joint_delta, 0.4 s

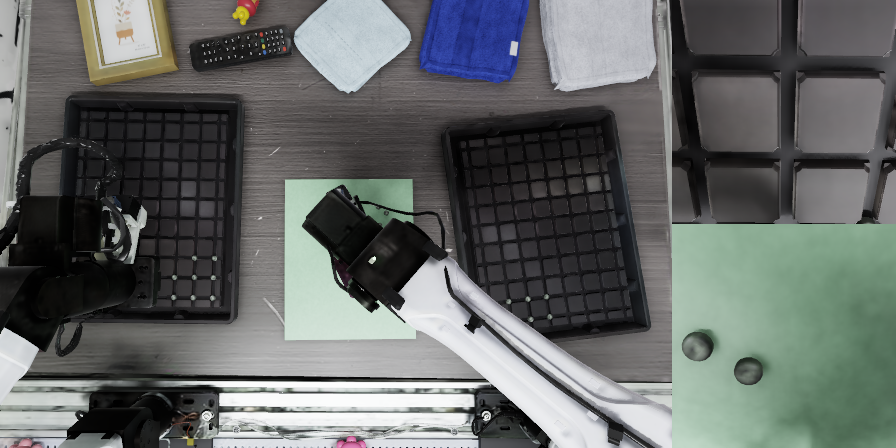R joints 49 115 80 -55 0 21, 244 -33 24, -1 -1 -100, 47 -88 1, 19. L joints 1 81 46 -54 0 2, 216 309 44, 0 0 -100, -1 -100 0, 7. Camera 259 27 609, 7 -1 -100, 1 -100 1

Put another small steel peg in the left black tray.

R503504491516503502501 L500517488520500500493
